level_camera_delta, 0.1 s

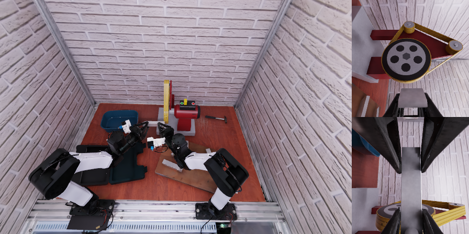R -64 670 499, -56 0 83, 0 -100 0, 27. L -137 670 502, 61 -1 79, -1 -100 -1, 27. Camera 887, 3 76 65, 100 -3 0

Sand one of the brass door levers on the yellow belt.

R500500500500500500473 L500500500500500500498
